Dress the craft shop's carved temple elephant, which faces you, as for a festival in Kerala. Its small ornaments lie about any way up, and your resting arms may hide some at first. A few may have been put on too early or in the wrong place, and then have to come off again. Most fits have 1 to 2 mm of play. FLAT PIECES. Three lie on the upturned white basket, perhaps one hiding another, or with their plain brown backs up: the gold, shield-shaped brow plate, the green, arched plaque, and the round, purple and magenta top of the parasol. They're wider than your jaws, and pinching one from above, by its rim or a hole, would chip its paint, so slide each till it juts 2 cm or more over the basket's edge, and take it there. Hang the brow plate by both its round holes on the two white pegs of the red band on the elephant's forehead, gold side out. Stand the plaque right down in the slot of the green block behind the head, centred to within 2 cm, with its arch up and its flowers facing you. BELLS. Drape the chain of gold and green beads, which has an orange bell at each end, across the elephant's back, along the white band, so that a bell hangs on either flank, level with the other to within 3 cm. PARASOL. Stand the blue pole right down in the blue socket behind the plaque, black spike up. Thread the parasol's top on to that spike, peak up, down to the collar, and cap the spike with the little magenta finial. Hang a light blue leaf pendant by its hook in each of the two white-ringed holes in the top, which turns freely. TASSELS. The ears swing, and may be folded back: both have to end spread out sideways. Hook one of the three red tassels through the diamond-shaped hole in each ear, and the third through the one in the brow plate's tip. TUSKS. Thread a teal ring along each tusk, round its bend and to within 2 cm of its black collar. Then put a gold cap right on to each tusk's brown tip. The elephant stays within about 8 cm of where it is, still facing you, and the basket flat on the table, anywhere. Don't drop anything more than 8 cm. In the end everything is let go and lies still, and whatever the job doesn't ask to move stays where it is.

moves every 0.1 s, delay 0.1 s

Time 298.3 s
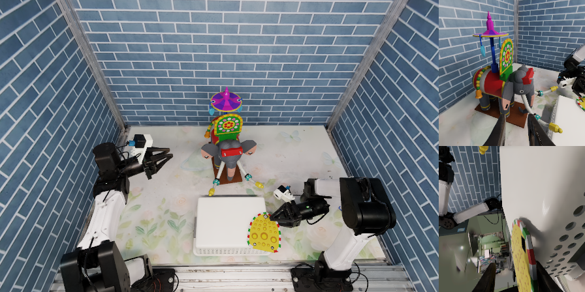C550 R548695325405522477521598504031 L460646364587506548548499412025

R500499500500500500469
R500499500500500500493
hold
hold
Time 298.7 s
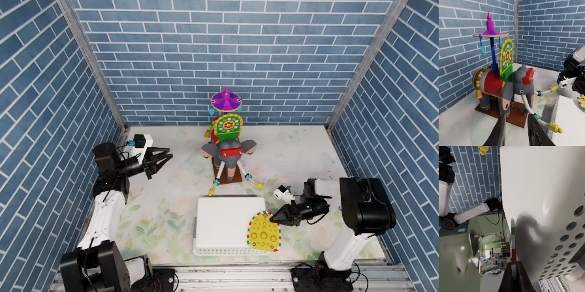C550 R548695325405521478521598503003 L460646364587506548548499412025

hold
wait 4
R502484501 L503505504486489493511
R503468502499501500497 L507510509472478487511
R497458507503500500497 L515511505460468477506
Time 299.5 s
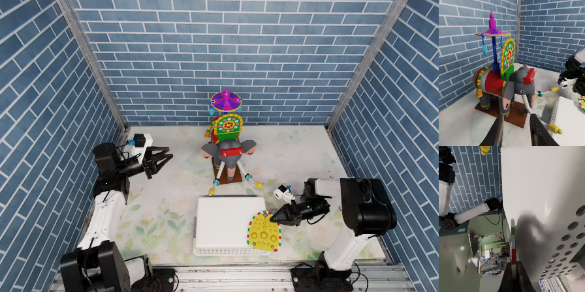C550 R548692326405522479521598505004 L461647365584507553554489416035

R491456509507498500497 L519508501455462469500
R478462523519495501497 L523503496455461457500
R468466536531493503497 L524500495457461449500
R459461550539494506497 L526501493460467444500
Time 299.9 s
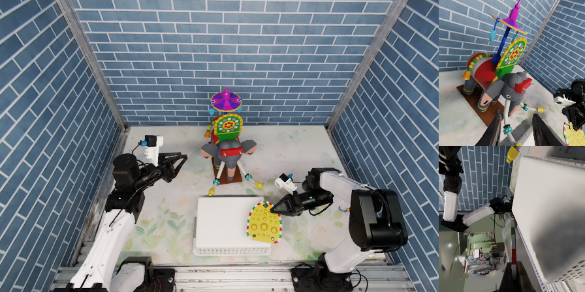C550 R543679331406527478521594526004 L476647360572509569560442445035

R456453559542496509497 L525499493464470441500
R457450564536500510497 L521500495471476448500
R458450566529502510497 L518501497477480455500
R462450567519507508497 L510498499484485465500
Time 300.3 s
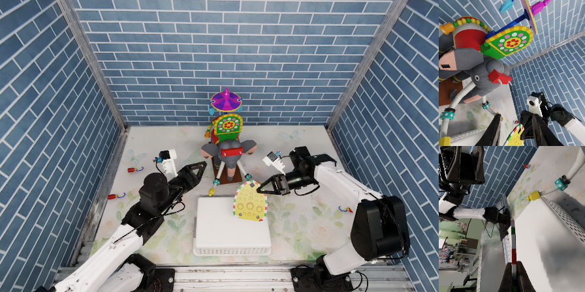C550 R531667347406530485516579559004 L491649353564506577532407481035

R465448568513511506497 L506496499489488472500
R470449572504518504497 L503496499494492481500
R473449574497524502497 L503498498497495487500
R479443572490534503497 L501499499499497492500
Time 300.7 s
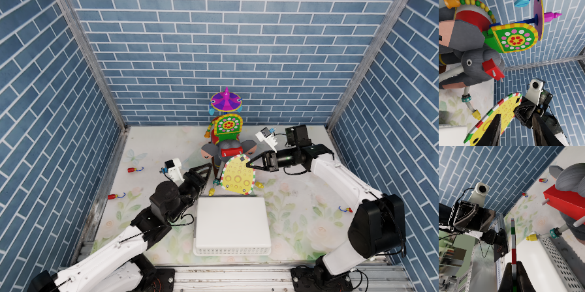C550 R523652365404527499521575562004 L495649352559503581514401493035

R484438570486543504497 L498500501500497495500
R491446561484552508497 L497499501500497496500
R497454554484559511497 L497500501501498497500
R503457538489563519497 L498500501
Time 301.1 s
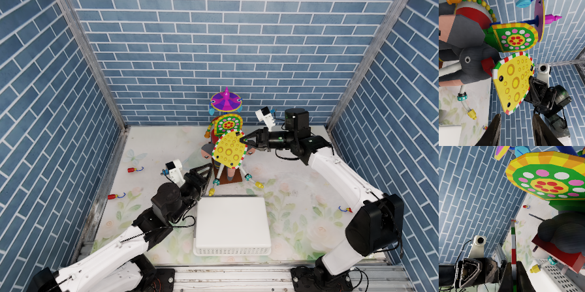C550 R519641380411532533542584534004 L495649352558502581511401495035

R509456527496565526497 L498500501
R512462511503564535497 L498500501
R515463502509564542497
R512481490510560546497
